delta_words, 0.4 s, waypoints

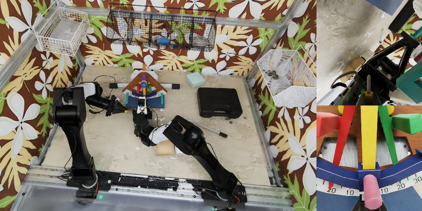R -55 788 568, 7 2 100, 100 -1 -7, 20. L -153 784 512, 92 39 -9, 37 -76 53, 11. Camera 876, 2 82 57, 100 -3 0

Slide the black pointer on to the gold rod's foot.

R up 1 away 4 tipaway 0 close 3 L right 0 tipaway 0 close 11
